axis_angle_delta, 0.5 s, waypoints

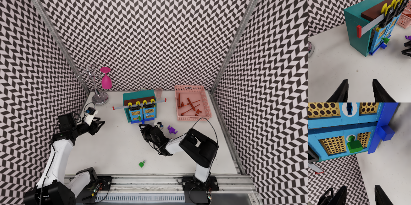R 304 42 102, 68 67 -29, -27 -14 -95, 43. L 295 276 206, 71 -49 -50, -57 -82 0, 36. Camera -119 -55 878, 64 1 -77, 0 -100 -1

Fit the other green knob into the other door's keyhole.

right position: -6.9 -1.8 -3.1; rotation: -0.50 0.83 0.26 29.9; gripper: 4.3
left position: 0.0 0.0 0.0; rotation: 0.29 -0.92 -0.27 0.1; gripper: 3.7
